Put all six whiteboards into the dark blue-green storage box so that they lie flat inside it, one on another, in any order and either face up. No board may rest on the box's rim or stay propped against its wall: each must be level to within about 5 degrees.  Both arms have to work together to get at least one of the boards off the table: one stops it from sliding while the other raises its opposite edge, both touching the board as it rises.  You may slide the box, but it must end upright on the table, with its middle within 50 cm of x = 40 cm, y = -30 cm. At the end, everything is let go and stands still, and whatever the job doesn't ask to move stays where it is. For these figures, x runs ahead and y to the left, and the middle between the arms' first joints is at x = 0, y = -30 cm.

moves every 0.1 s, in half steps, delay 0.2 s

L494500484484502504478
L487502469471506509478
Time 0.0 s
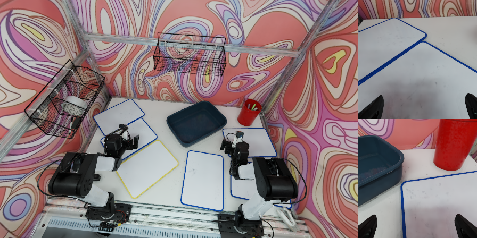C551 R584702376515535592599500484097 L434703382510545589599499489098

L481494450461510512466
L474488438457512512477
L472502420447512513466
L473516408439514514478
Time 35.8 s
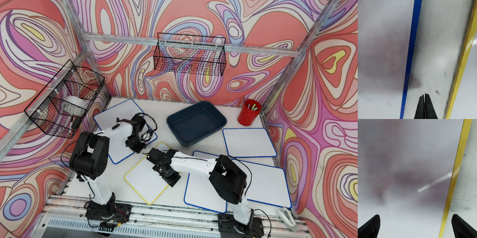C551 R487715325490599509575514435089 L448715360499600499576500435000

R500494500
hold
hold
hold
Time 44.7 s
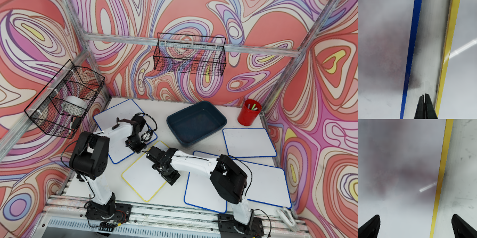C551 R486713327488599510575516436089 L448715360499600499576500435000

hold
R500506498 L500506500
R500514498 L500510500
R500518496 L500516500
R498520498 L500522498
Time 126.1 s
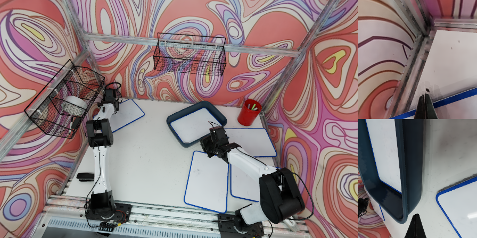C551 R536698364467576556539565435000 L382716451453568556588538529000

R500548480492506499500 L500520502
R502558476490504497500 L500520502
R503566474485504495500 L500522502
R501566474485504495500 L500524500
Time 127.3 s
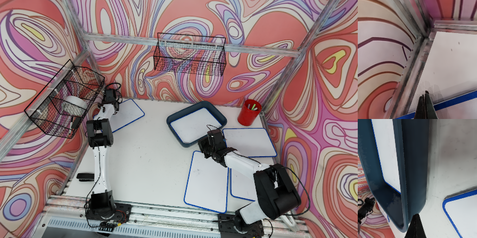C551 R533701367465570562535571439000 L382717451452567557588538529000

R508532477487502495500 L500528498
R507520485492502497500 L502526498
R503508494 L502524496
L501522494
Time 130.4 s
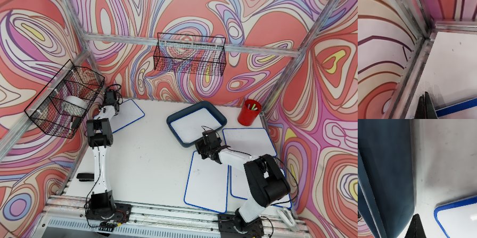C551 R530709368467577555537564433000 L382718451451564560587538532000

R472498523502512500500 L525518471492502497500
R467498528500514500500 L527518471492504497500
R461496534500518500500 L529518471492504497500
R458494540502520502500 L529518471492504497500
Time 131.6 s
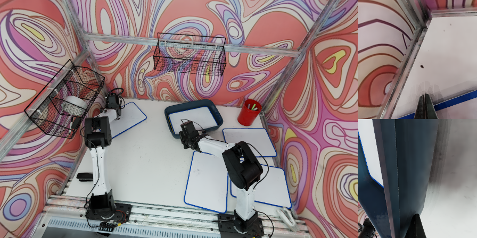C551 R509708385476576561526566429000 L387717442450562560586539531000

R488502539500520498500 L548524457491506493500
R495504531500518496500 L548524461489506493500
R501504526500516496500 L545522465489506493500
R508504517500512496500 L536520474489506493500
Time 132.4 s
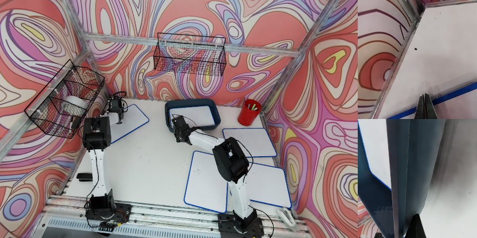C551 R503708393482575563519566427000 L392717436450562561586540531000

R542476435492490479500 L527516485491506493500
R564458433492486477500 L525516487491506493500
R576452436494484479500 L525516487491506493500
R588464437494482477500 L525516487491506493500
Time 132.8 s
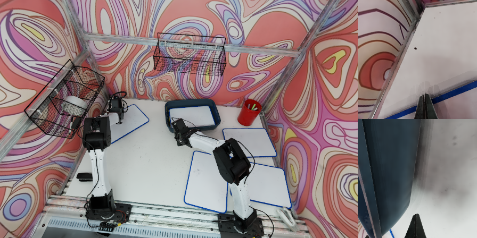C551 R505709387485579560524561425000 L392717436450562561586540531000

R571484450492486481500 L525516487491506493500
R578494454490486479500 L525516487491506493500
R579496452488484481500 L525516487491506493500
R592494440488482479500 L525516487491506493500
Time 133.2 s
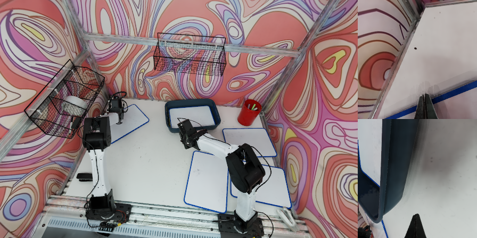C551 R514703379488581558534558426000 L392717436450562561586540531000

R574488454490486483500 L525516487491506493500
R572486456490484485500 L525516487491506493500
R574492452490482483500 L525516487491506493500
R590500440486482479500 L525516487491506493500
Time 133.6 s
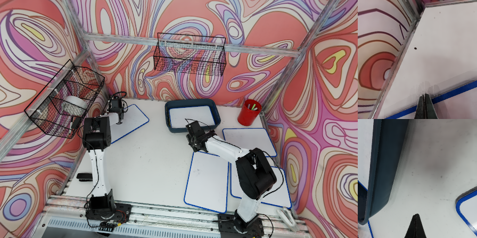C551 R525702373492584554543552426000 L392717436450562561586540531000

R575498450488486483500 L525516487491506493500
R572496452488484483500 L525516487491506493500
R575498448488482483500 L525516487491506493500
R590502440486480479500 L525516487491506493500
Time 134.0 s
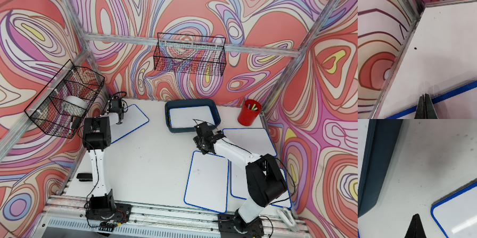C551 R535701368495586550552545427000 L392717436450562561586540531000

R573500450488484485500 L525516487491506493500
R569500451488482485500 L525516487491506493500
R571502447486480483500 L525516487491506493500
R586506439484480480500 L525516487491506493500
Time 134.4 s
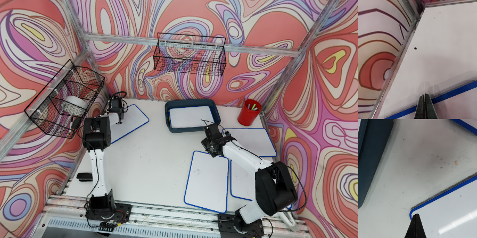C551 R546700362499588547560538430000 L392717436450562561586540531000

R569504449486484485500 L525516487491506493500
R567504449486482485500 L525516487491506493500
R571506445486480483500 L525516487491506493500
R586508437484480482500 L525516487491506493500
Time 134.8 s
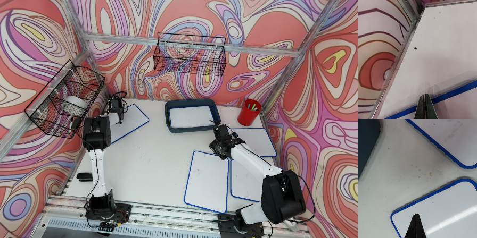C551 R558699357503590543568530433000 L392717436450562561586540531000

R567504447486482485500 L525516487491506493500
R563504447486480485500 L525516487491506493500
R567508445486478483500 L525516487491506493500
R580510438484478482500 L525516487491506493500
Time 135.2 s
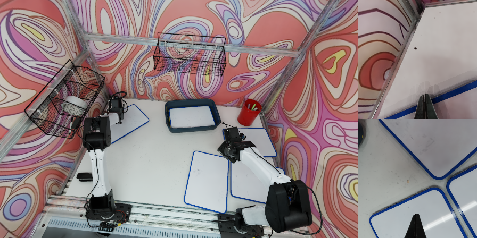C551 R568699352508591540573522436000 L392717436450562561586540531000

R563508447487482487500 L525516487491506493500
R559506450487480487500 L525516487491506493500
R563508447486478485500 L525516487491506493500
R576510440484478484500 L525516487491506493500
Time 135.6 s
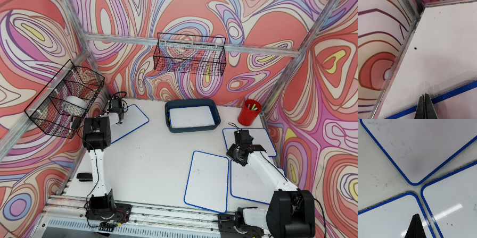C551 R579699347513592537579513440000 L392717436450562561586540531000

R557508448487482487500 L525516487491506493500
R553510450487480487500 L525516487491506493500
R559510450487478487500 L525516487491506493500
R574512442486478483500 L525516487491506493500
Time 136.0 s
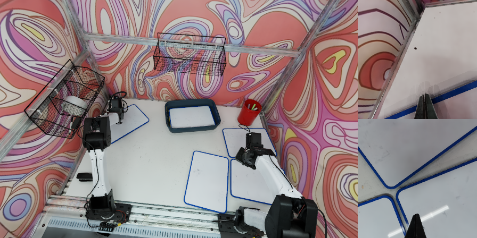C551 R591699341518592534584503446000 L392717436450562561586540531000

R553508452489482487500 L525516487491506493500
R550508455489478487500 L525516487491506493500
R556508456489476487500 L525516487491506493500
R573510448486478485500 L525516487491506493500
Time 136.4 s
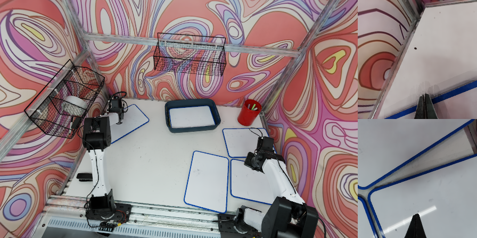C551 R602700336523592530586495450000 L392717436450562561586540531000

R552508460491480489500 L525516487491506493500
R549506467493476489500 L525516487491506493500
R555508466493476487500 L525516487491506493500
R570508459492476485500 L525516487491506493500
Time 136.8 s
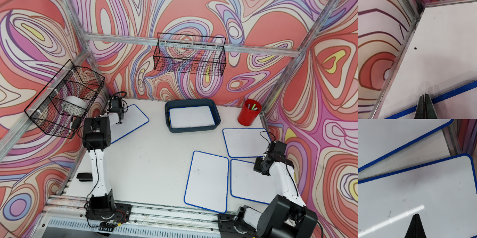C551 R613700330528592526589486456000 L392717436450562561586540531000

R553508468495480486500 L525516487491506493500
R551510471493478487500 L525516487491506493500
R555514470493476487500 L525516487491506493500
R571518463491476487500 L525516487491506493500
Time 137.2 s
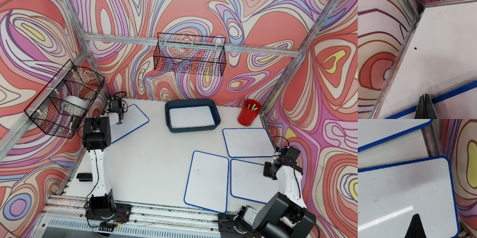C551 R624700325534591525590477463000 L392717436450562561586540531000

R551516471493480491500 L525516487491506493500
R550516477493476489500 L525516487491506493500
R556516476495476486500 L525516487491506493500
R569518471494476484500 L525516487491506493500
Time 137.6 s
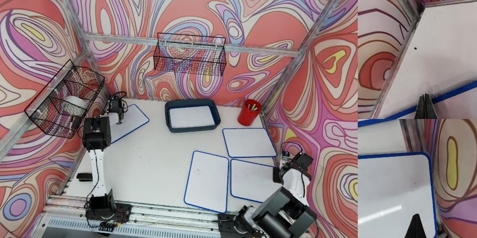C551 R634701319538590522590469470000 L392717436450562561586540531000

R554516476495480488500 L525516487491506493500
R547520483495476486500 L525516487491506493500
R543522488496474484500 L525516487491506493500
R547526483496476484500 L525516487491506493500
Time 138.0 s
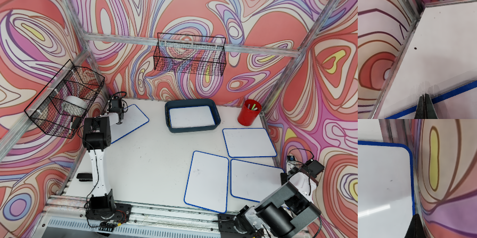C551 R645703314543588521590460480000 L392717436450562561586540531000

R529522487497482488500 L525516487491506493500
R512526499499486494500 L525516487491506493500
R498530504504490498500 L525516487491506493500
R494538503504494502500 L525516487491506493500
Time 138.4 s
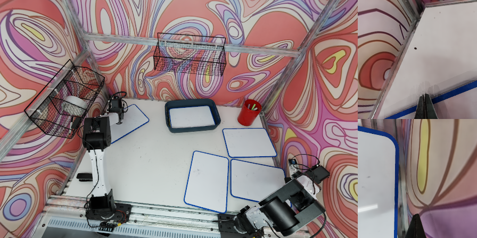C551 R651706312547585521588454488000 L392717436450562561586540531000

R490538499504496504500 L525516487491506493500
R492530501 L525516487491506493500
R494526501506498501500 L525516487491506493500
R494526501 L525516487491506493500
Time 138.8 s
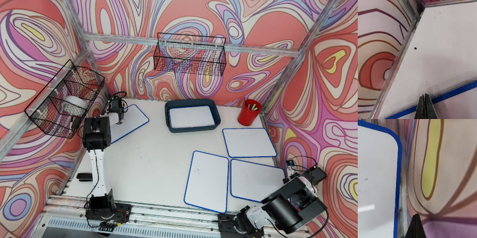C551 R652710312548585522588453490000 L392717436450562561586540531000

R492528499 L525516487491506493500
R490526499 L525516487491506493500
R490520497 L525516487491506493500
R490516497 L525516487491506493500
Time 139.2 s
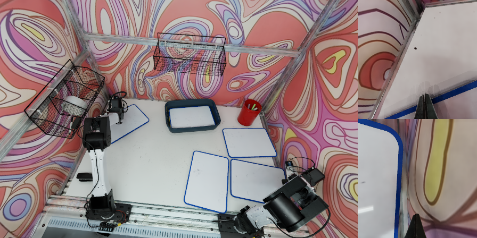C551 R652713312549585522587452490000 L392717436450562561586540531000

R490512497 L525516487491506493500
R490512497502498504500 L525516487491506493500
R488514497503498506500 L525516487491506493500
R487514495503498506500 L525516487491506493500
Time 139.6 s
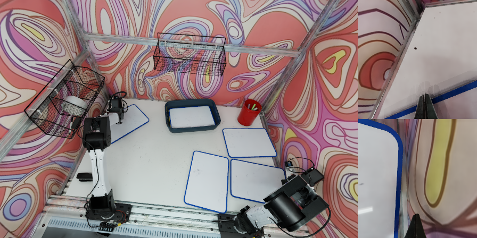C551 R652713312549584523587452490000 L392717436450562561586540531000

R489512495503498506500 L525516487491506493500
R492508497 L525516487491506493500
R496502500 L525516487491506493500
L525516487491506493500
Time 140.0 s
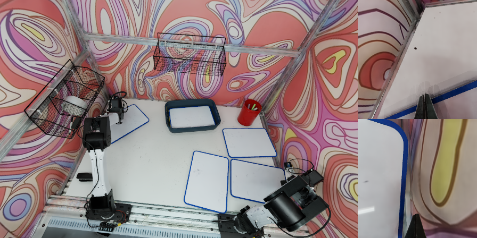C551 R651715312547585524588454490000 L392717436450562561586540531000

L525516487491506493500
L525516487491506493500
L525516487491506493500
R500508500 L525516487491506493500
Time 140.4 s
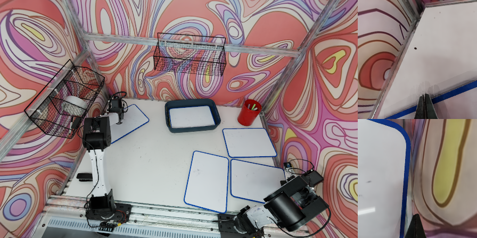C551 R651715312547585525588454490000 L392717436450562561586540531000

R500514500 L525516487491506493500
R500520500 L525516487491506493500
R502520500 L525516487491506493500
R504518502 L525516487491506493500
R506516503 L525516487491506493500
R506510501 L525516487491506493500
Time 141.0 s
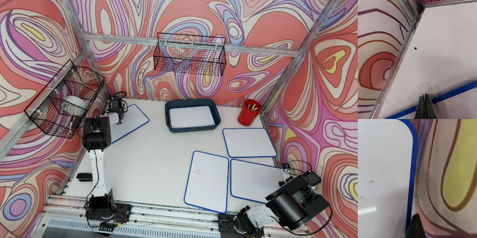C551 R650718312546586524589455491000 L392717435450562561586540531000

R504506502 L525516487491506493500
R492504501 L525516487491506493500
R480502504500498500500 L525516487491506493500
R464502504500496500500 L525516487491506493500
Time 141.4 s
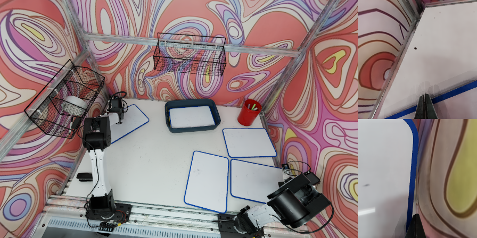C551 R651720312547585524588454490000 L392717435450562561586540531000

R450502503498496500500 L525516487491506493500
R434502507498492502500 L525516487491506493500
R427502510498492502500 L525516487491506493500
R422502506498492504500 L525516487491506493500
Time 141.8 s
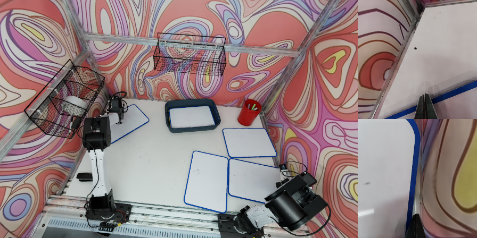C551 R647720312548584526588453492000 L392717435450562561586540531000

R420504504497492506500 L525516487491506493500
R414512503497492508500 L525516487491506493500
R405522500493492513500 L525516487491506493500
R405526494491492513500 L525516487491506493500
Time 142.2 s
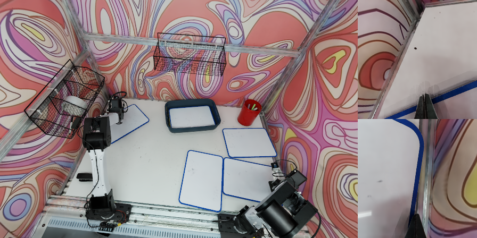C551 R638718315549581531586449497000 L392717435450562561586540531000

R404528490489492513500 L525516487491506493500
R408528485489492513500 L525516487491506493500
R416528482489492515500 L525516487491506493500
R428528479487496515500 L525516487491506493500
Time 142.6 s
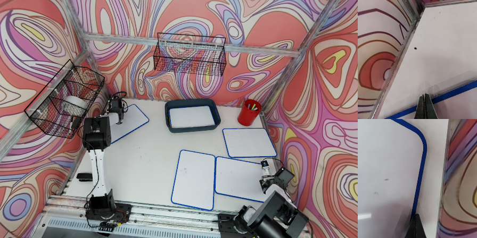C551 R627717318548580536585448503000 L392717435450562561586540531000

R437528478487496515500 L525516487491506493500
R443528476487498513500 L525516487491506493500
R447530475487498513500 L525516487491506493500
R451530475485498514500 L525516487491506493500
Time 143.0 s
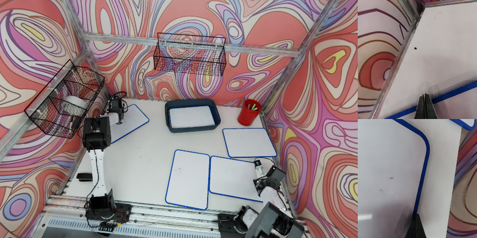C551 R620717319546580539585448506000 L392717435450562561586540531000

R459530474485500514500 L525516487491506493500
R461528472485500512500 L525516487491506493500
R459528472485498512500 L525516487491506493500
R459528472485498512500 L525516487491506493500
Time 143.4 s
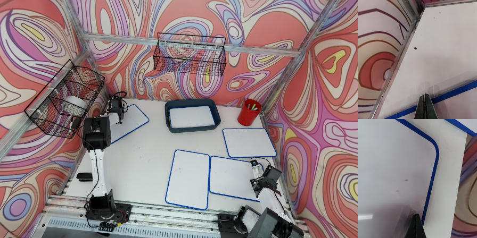C551 R616717320545580540585448508000 L392717435450562561586540531000

R467526471487500511500 L525516487491506493500
R473526473487502511500 L525516487491506493500
R475526472487502511500 L525516487491506493500
R477526474487502511500 L525516487491506493500
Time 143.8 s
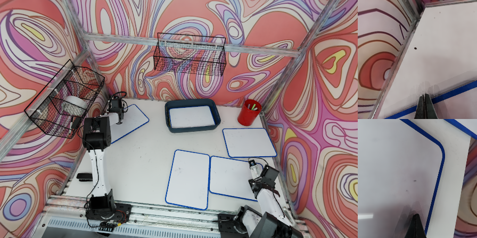C551 R614717320544580540585449510000 L392717435450562561586540531000

R477526474487502511500 L525516487491506493500
R477526474487500511500 L525516487491506493500
R477526474487500509500 L525516487491506493500
R479524476487500509500 L525516487491506493500
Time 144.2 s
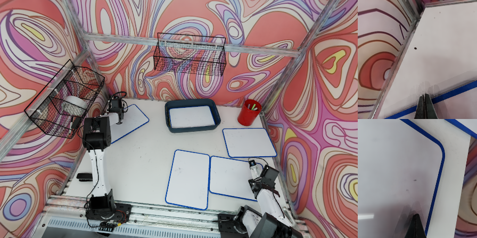C551 R613717320544580540585449509000 L392717435450562561586540531000

R482524478487500509500 L525516487491506493500
R486522479489500507500 L525516487491506493500
R488518481491500507500 L525516487491506493500
R488518481491500507500 L525516487491506493500
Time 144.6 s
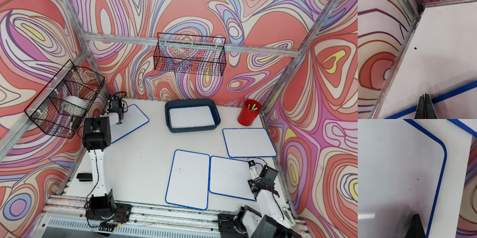C551 R613717319544581540586449509000 L392717435450562561586540531000

R488518481491500507500 L525516487491506493500
R488518481491500507500 L525516487491506493500
R488518481491498507500 L525516487491506493500
R488518483490498505500 L525516487491506493500
R488518483490498505500 L525516487491506493500
R488520483490498505500 L525516487491506493500
R488518483490498505500 L525516487491506493500
R488518483490498505500 L525516487491506493500
R488502483490498505500 L512514495491506493500
R488486483490498505500 L496510504491506493500
R492480483481488510500 L495496507491506493500
R501474488477478512500 L495482513493506493500
R518468496475470513500 L518470498493520493500
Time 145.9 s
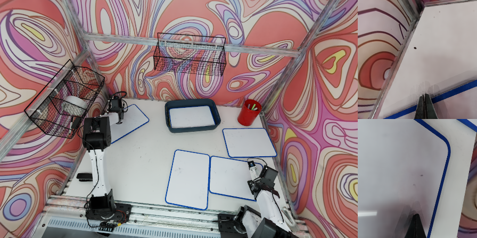C551 R611717317541583537587452511000 L392717435450563560587540530000

R534464501479464510500 L538456482493532493500
R541460510484462506500 L559440472493540493500
R546458519492462499500 L573424468495540492500
R549460523495464494500 L576408476501538494500
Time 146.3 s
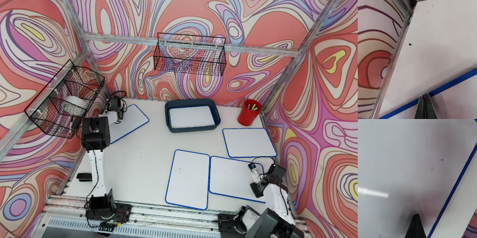C551 R610717311522595522591473530000 L395717431458570558590539518000

R551460529505472487500 L560406496510528497500
R558458534507474487500 L565392505514528499500
R566456535507474485500 L566376513520530498500
R574456537505472487500 L573360511522532496500
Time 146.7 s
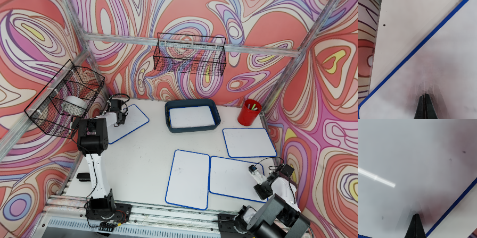C551 R610717308511598515589484543000 L403717423468578553593537501000

R570458539510478483500 L557362524530524497500
R560462540514484478500 L531362545538514500500
R552464539516488478500 L506362562546506501500
R554464541518492476500 L497360571549502503500
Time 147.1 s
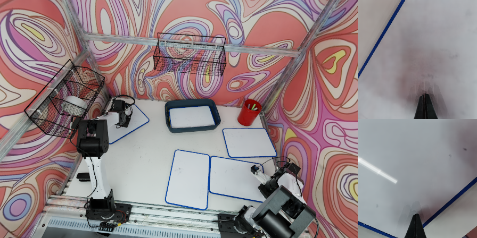C551 R612716308505599510585490551000 L414717415479586547593532484000

R557464542520494476500 L495360571549500503500
R559464544520496476500 L495360571551500503500
R555468543518496476500 L493364571549500503500
R546476534516498480500 L497374567546500501500
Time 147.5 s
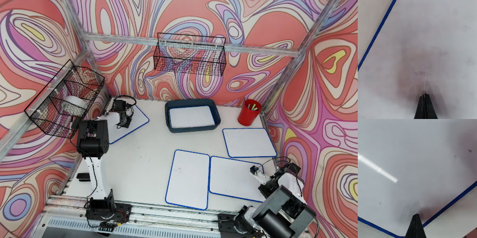C551 R613715308505599511583490554000 L415715415480585548593532482000

R538486518505492489500 L521388546536508500500
R533492507496486498500 L546408521524518500500
R530496501488480503500 L566424499512524497500
R516506494487484507500 L558446496508522497500
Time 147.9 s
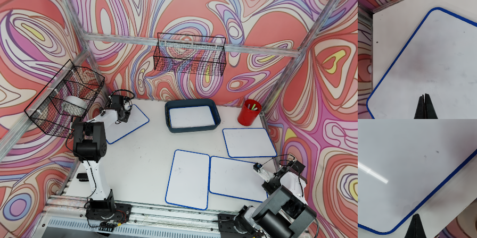C551 R618712312511598516581482556000 L415702419481579559593534485000

R503512488483482510500 L563452490504524498500
R496516484481482512500 L563456486502524498500
R498516484479478512500 L574452478502528496500
R498514484481484510500 L559454488504522496500
